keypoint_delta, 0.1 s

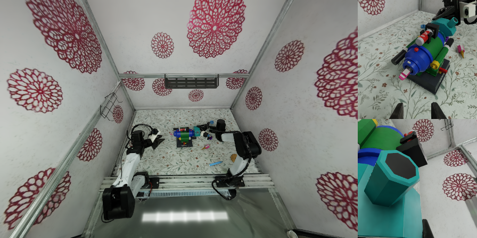R 164 724 524, -94 12 31, 2 -91 41, 5. L -129 691 397, 75 36 55, 59 0 -81, 30. Camera 878, 0 76 65, 100 0 0

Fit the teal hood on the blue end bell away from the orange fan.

R501500512501517488500531493 L500500500
